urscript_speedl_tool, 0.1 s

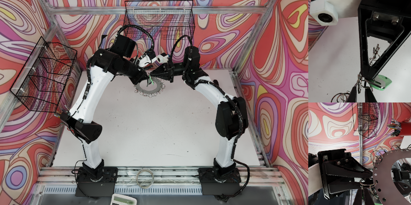R -16 573 547, -98 0 -21, 1 100 -2, 2. L -53 577 537, 50 78 38, 52 8 -85, 10. Camera 937, -2 83 56, 100 2 0

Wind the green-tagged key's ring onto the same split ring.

speedl(in_tool([0.000, 0.000, 0.000, 0.00, 0.00, 0.00]), a=5) # right
rq_move(255) # right
speedl(in_tool([0.003, 0.001, 0.002, 0.00, 0.00, 0.00]), a=5) # left
rq_move(228) # left
